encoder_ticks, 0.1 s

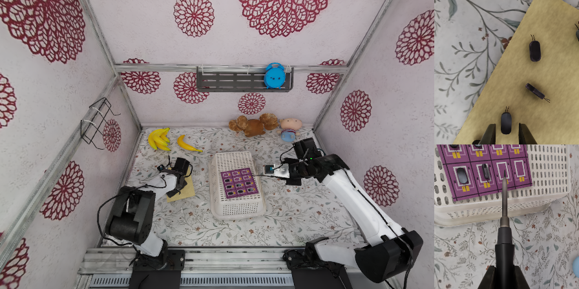R joints 16 74 72 -62 -13 -71, 276 -184 210, 37 33 -87, 93 -4 37, 15. L joints -14 91 47 -32 -21 -56, 306 292 34, 31 29 -90, 69 -72 1, 22. Camera -126 81 886, 64 -1 -77, -1 -100 1
2231,2888,2862,1343,1901,1236,15,1891,3085,2587,1679,1807,1414,22

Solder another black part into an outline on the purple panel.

2231,2888,2862,1343,1901,1236,0,1896,3105,2566,1714,1817,1437,22
